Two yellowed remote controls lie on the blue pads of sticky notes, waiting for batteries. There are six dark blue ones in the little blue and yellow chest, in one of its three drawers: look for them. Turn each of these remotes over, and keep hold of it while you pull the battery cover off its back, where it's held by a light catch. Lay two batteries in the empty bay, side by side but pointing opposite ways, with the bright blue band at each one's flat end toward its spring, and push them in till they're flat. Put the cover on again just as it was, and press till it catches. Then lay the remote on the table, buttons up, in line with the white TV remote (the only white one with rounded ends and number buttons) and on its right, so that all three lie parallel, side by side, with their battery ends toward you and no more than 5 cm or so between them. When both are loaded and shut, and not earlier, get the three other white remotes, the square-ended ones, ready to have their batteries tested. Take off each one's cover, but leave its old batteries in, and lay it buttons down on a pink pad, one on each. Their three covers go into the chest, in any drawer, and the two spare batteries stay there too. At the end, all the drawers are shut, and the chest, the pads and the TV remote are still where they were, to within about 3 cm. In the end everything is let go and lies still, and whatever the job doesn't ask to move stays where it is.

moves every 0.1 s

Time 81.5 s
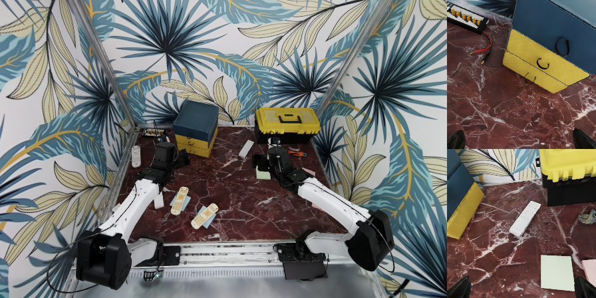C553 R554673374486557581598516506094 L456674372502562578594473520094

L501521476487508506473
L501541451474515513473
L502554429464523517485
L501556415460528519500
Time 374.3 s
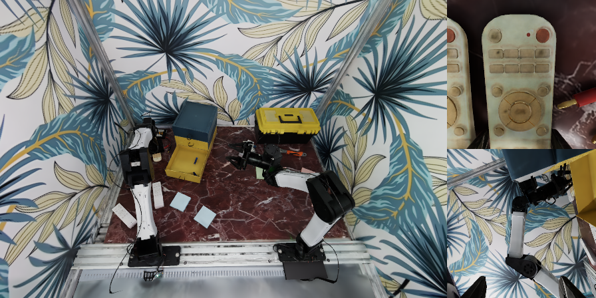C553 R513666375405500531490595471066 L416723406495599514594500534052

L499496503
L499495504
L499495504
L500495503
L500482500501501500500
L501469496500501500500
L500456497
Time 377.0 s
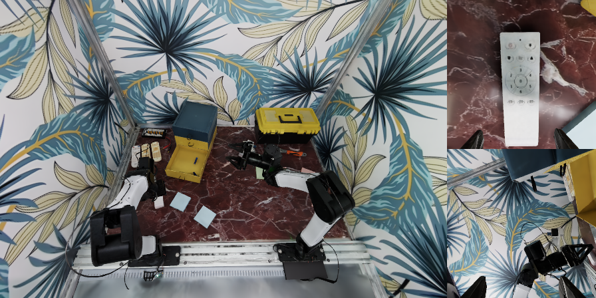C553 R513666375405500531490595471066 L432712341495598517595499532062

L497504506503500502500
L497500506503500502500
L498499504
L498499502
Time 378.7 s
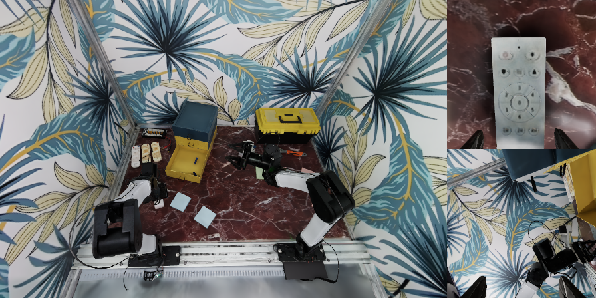C553 R513666375405500531490595471066 L432721342493598521595500532062

L500510500
L500506501
L500503501
L500503500
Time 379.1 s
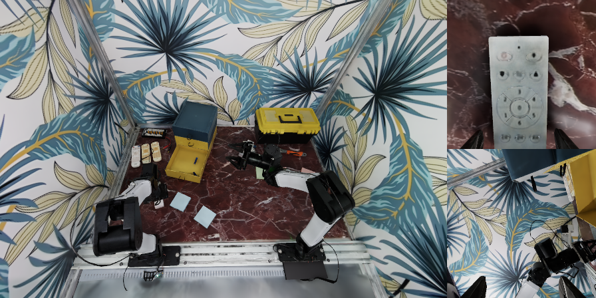C553 R513666375405500531490595471066 L432722343493598521595501532062

L500503499
L501503499
L501502499
hold
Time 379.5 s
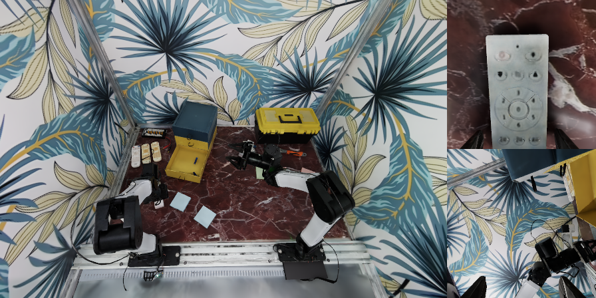C553 R513666375405500531490595471066 L432722342493598520595501532062

hold
hold
L500500500500499500460
L500500500500499500460
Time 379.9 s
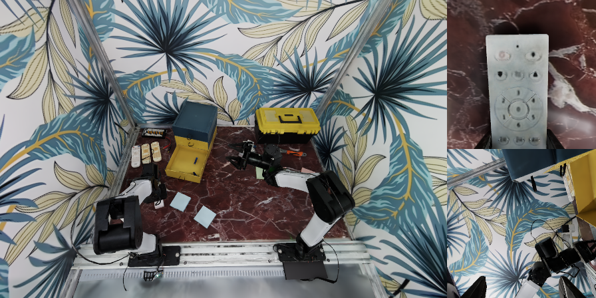C553 R513666375405500531490595471066 L432722342493598520595501532042

L500500500500499500460
L500500500500500500461
L500500500500500500461
L500500500500500500461
R499506498494497496496 L500492497498500499490
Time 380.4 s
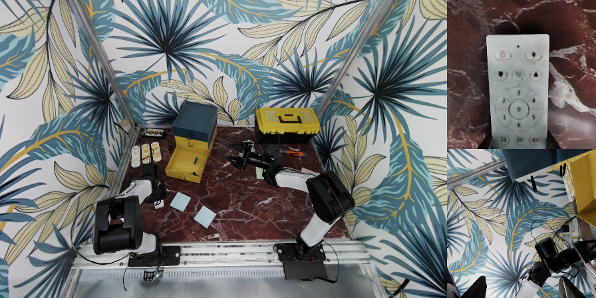C553 R513666375405500531490595470066 L432722342493598520595501532040

R498511496487494491500 L500483495
R498510494483492489500 L503471494497502498490
R501506490482491488500 L505459495498504497490
R503500488482490489500 L512440507509513494490
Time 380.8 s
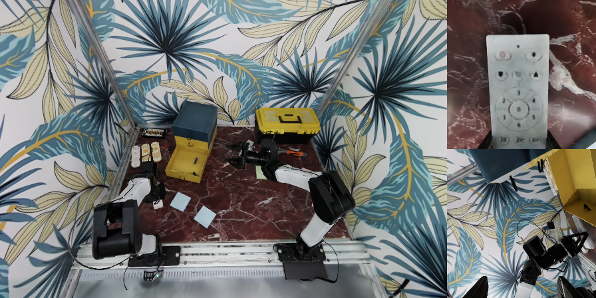C553 R511669374404514523502590456063 L432716341493598516595501531040

R505495486483490491500 L519428514518522490490
R505495487482490492500 L535420525530535490490
R506499487481490492500 L546418535539544492490
R506498487480490492500 L559426540543551494490
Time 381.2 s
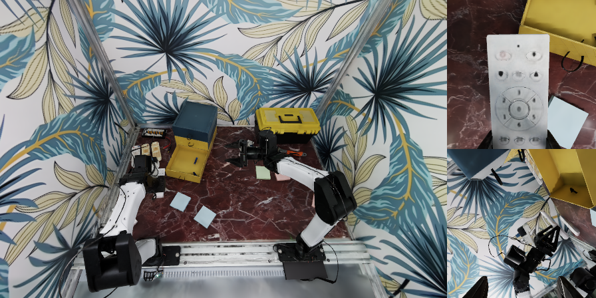C553 R511666373403523511513581443063 L440696347508590542600491501040

R506498487480490493500 L566432543547555496490
R506501487478490494500 L570437547549556498490
R506506487476489494500 L571441547551556499490
R505506488475490495500 L570446543552554501490
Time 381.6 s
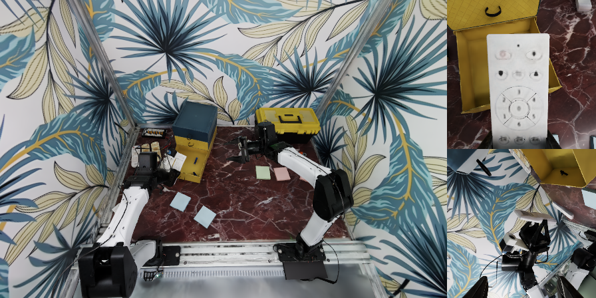C553 R511663372404529499522571433063 L459683359537569562586499450040

R505503489476490496500 L569449540553552502490
R501499490480491498500 L565453534555550503490
R497496492484492499500 L563453529556548503490
R491502495490496500500 L556461521554543503490
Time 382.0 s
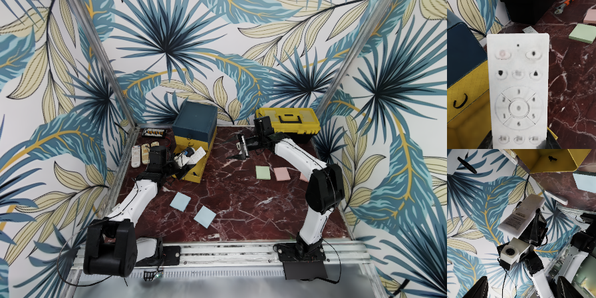C553 R510661372405530488528560425063 L477679370564547561556527422040

R486507498495499501500 L552467514551539503490
R489509495495499500500 L538479506538528502490
R492510493495498500500 L527488502525520501490
R497510495495499499500 L516487500517512500490
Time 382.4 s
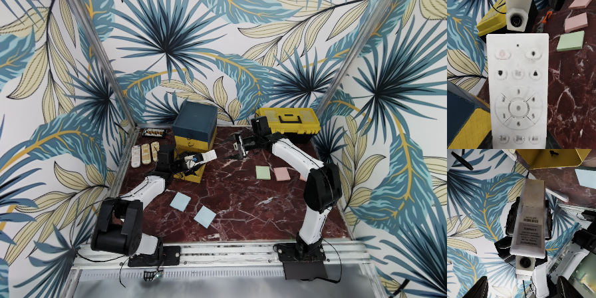C553 R507661371405529487529559425063 L487680373576535555535549420040

R500509497496500499500 L510484500513509499490
R500509497496500499500 L507483499511507498490
R500509497496500499500 L506483498509506498490
R500509496495500499500 L506484498508506497490
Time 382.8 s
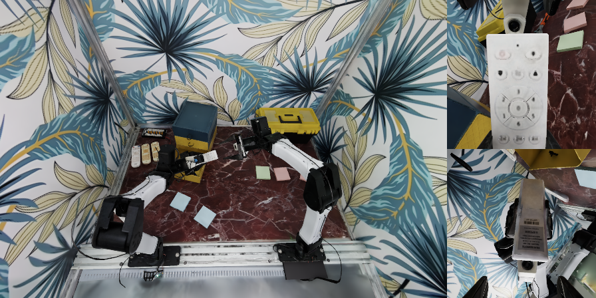C553 R507662371405529487529558424063 L488679373577533554532553422040

R500507497496500499500 L505485498507505497490
R500504498 L505486499506505498490
R500501499 L503490499505503499490
R500501499 L501493500503502499490
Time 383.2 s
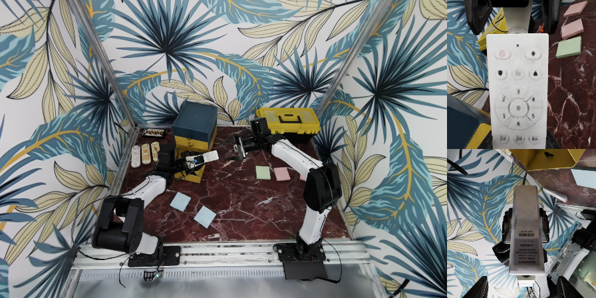C553 R507663371405530486529556423063 L489677373580530552530556423040

L500494501
L500496501
L499497501
L499498502
L499498502
L500498501
L500498501
L499498501
L499498501
L499498501
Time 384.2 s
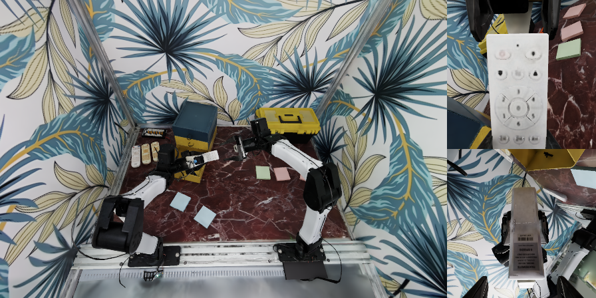C553 R507663371406530486529556423063 L489676372581528552529557423040

hold
hold
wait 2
R491500500501499503500
R482499501502499506500
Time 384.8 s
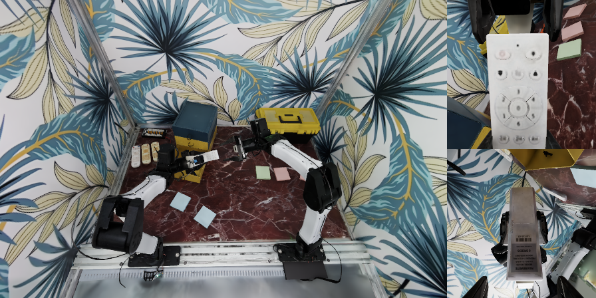C553 R506664370405529485529556422063 L489676373581528552529557423040

R476503500502500505500
R474504500501501503500
R480501500501501502500
R486500502502501501500
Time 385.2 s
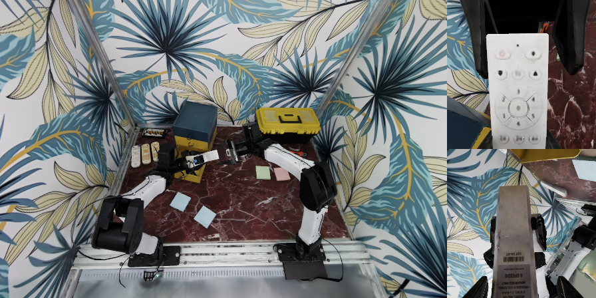C553 R499666367405526481531554422063 L489675372581528552529558424040

R493499505502502500500
R497499507503503500500
R498498508503503500500
R499497508503503500500
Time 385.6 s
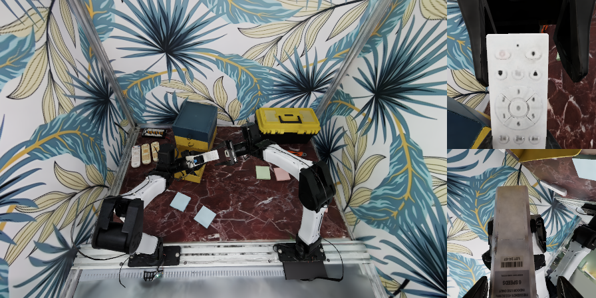C553 R498667367405526481531554422063 L489676372581528552529557423040

R499497508503503500500
R499497507503503500500
R499497507503503500500
R499497505503502500500
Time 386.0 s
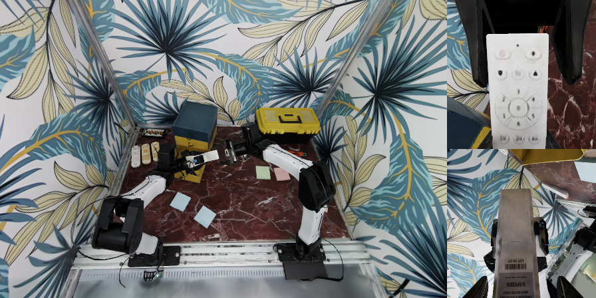C553 R497667368405527483530555422063 L489676372581528552529557423040

R500497503
R500497502
R500497501
R500497501
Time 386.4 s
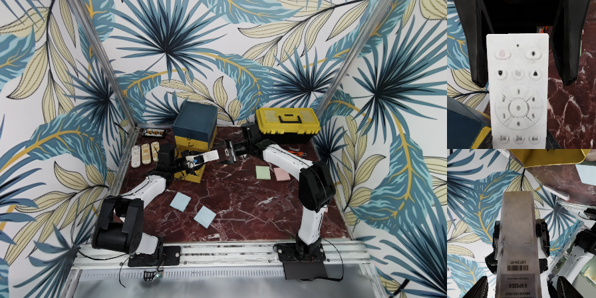C553 R497667368405527484529555422063 L489676372581528552529557423040

R500496500
R500497500
R500498500
hold
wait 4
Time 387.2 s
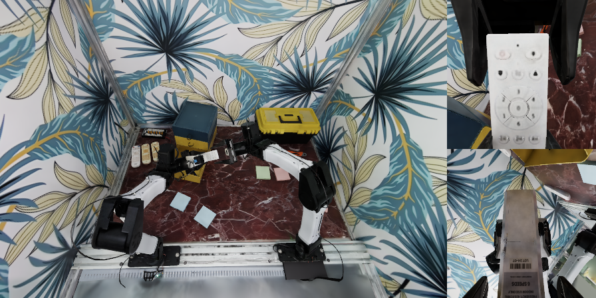C553 R497667369405527484529556422063 L489676372581528552529557423040

R500499500500500501460
R500499499500500501460
R500499499500500501460
R500500499499500500461
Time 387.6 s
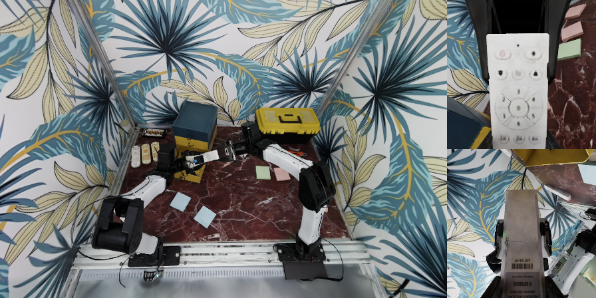C553 R497667369405527484529556423039 L489676372581528552529557423040

R500500499499500500462
R500500499500500500461
L500500501500499500523
L500500501500499500523
L500500501500499500521
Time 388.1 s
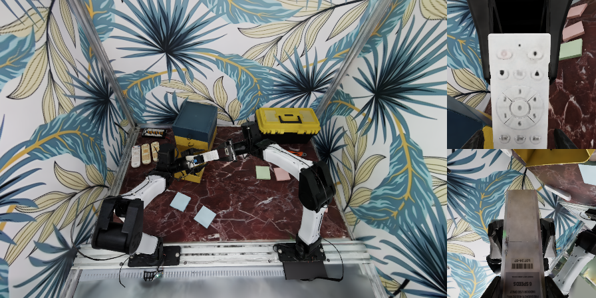C553 R497666369405527484529557423039 L489675373580528552530557424061

hold
hold
hold
L487502485494501500500
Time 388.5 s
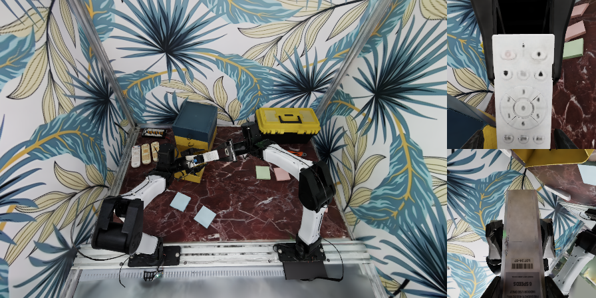C553 R497667369405527484529556422039 L489675373580528553530557424062

L473503472489501500500
R505510505517506494490 L467501471476494499500
R510520511535513488490 L471504473464489497500
R517531508550515479490 L488515480450484496470
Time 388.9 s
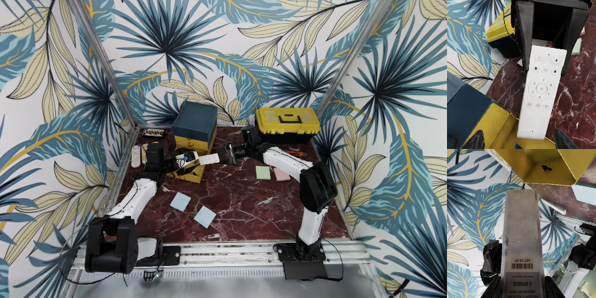C553 R499674368407536493530563428039 L480669368576535555538545419055

R522528506560514474490 L497521488443479495470
R523524504564509470490 L502526490439474497483
R525523505565505466490 L506531490438472499500
R525524506564501462490 L507535490438469501500
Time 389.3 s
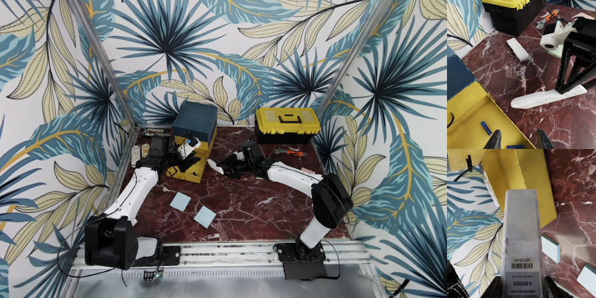C553 R505687363421557522549581466039 L482668368567555549558502418032

R527524506563499459490 L506536490440466504500
R526521506561497457490 L507538490444464507500
R526517506561496455490 L507538490447463509500
R523517506558495454490 L508541490451461512500
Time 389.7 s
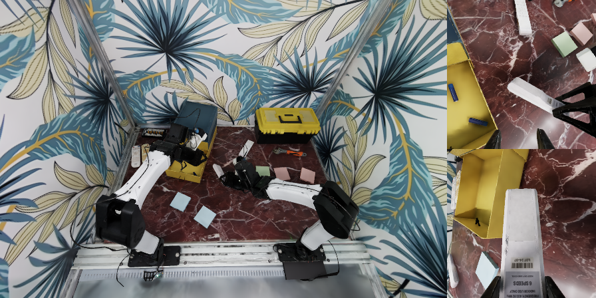C553 R511700356443567548580559513040 L488673370553577536579470446032

R521518505556494454490 L507541490454460514500
R516521503548494458490 L508544490459459517500
R511527501542495461490 L508545490462459519500
R507531502527497474490 L508548489467459520500
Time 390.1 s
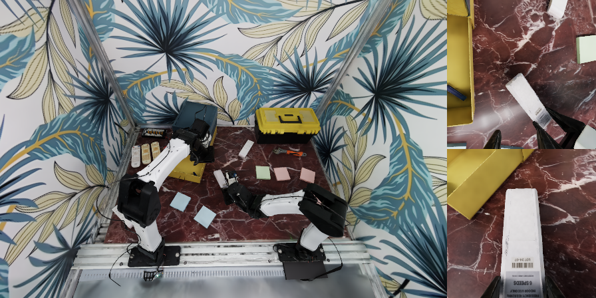C553 R514713351460562568590512542040 L496681371534591521594467489032

R503530502515498485490 L508549490471459522500
R503519507508501494490 L509554490476460522500
R501511507505502498490 L511556492480461523500
R502506506504503499490 L512562491484467520500
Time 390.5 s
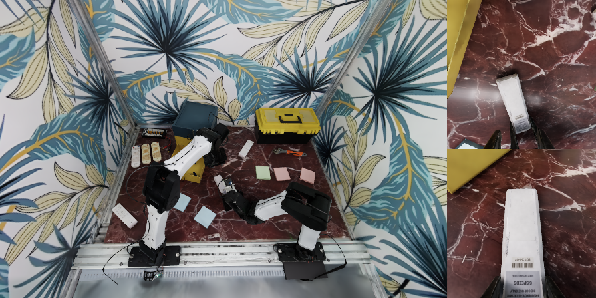C553 R514721350463562570589502545040 L505694372515598511594482528032

R504506505504503498490 L512566492487473518500
R506506504503503497490 L501562487489484515500
R506506503502503496490 L493556485490493512500
R506505503502502496490 L488538487492498509500
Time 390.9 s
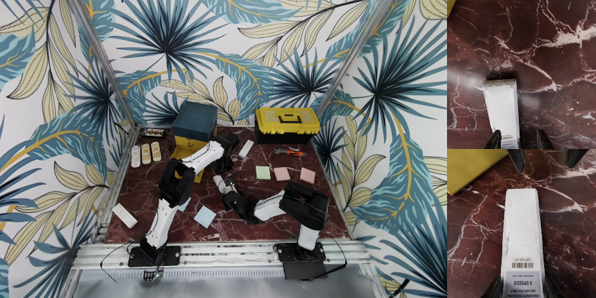C553 R514721350463560571589502545040 L510708370506600505590492543032

R507505503502502496490 L487528488493500508500
R506505503502502496490 L487522490494500507500
R506505503502502496490 L487522489493500507500
R506505503501502497490 L486522487493500508500
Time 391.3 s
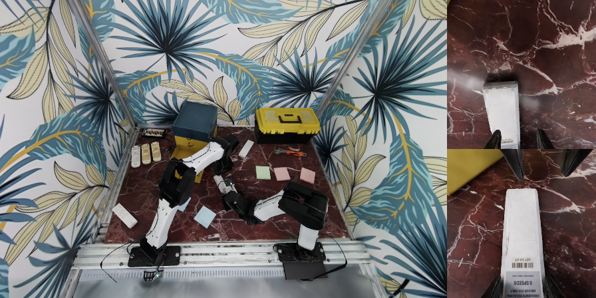C553 R515721351464560572590500544040 L510709371506600506590492543032

R505504501501502497490 L486521487493500508500
R504504500 L487519488493500508500
R503504500 L490513490494500506500
R502503499 L494506494497500503500
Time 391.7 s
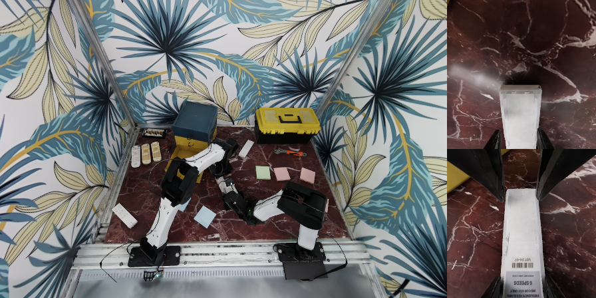C553 R515722351466559573590499543040 L507715368500600500590500543032

R501503499 L497500497
R501503498 L499498499
R501503498 L500496500
R501503498 L501496501
R501503498 L501496501
R501503499 L501496501
R501503499 L501496501
R501503499 L501496501
R501502499 L501496501
R501502499 L501496501
R501502499 L504499501498501498500
R501502499 L508502501495501496500
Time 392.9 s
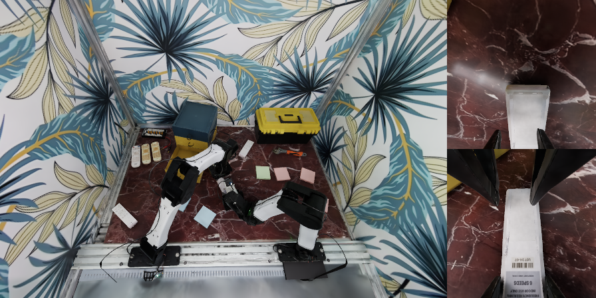C553 R515722351466559573590499543040 L506715367499600499590501543032

R501502499 L508507503496501496500
R501502499 L507515504496500497500
R501502499 L502522501496500499500
R501502499 L501523500496500500500
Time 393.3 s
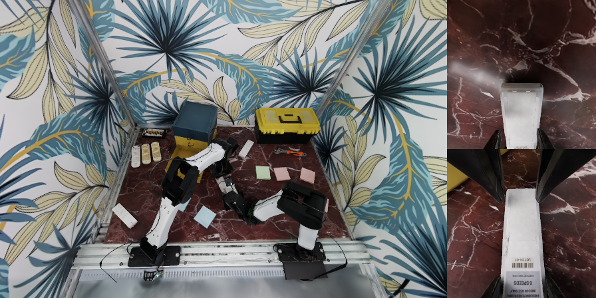C553 R515722351466559573590499543040 L508715368501600498590500544032

L502519500496501499500
L502517499496501500500
L501517499496501500500
L501516499497501500500
